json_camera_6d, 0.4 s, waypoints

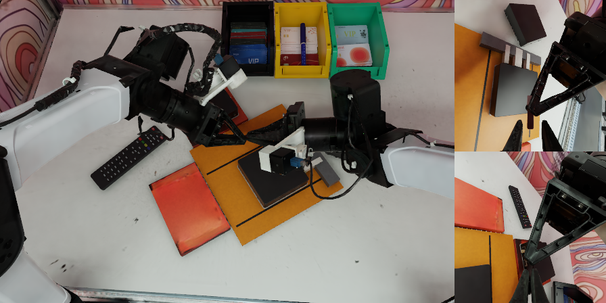R 48 -26 634, -92 1 39, -17 -91 -38, 6. L 16 -26 629, 82 35 46, 37 29 -88, 18. Camera 696, -5 -42 -91
{"right": {"position": [0.048, -0.026, 0.634], "rotation": [-0.349, 0.420, -0.838, -0.173, -0.908, -0.383], "gripper": 0.006}, "left": {"position": [0.016, -0.026, 0.629], "rotation": [0.445, -0.888, -0.110, 0.370, 0.295, -0.881], "gripper": 0.018}}

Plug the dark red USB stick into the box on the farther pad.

{"right": {"position": [0.048, -0.026, 0.635], "rotation": [-0.349, 0.420, -0.838, -0.173, -0.908, -0.383], "gripper": 0.000}, "left": {"position": [0.016, -0.024, 0.634], "rotation": [0.446, -0.889, -0.103, 0.374, 0.289, -0.881], "gripper": 0.018}}
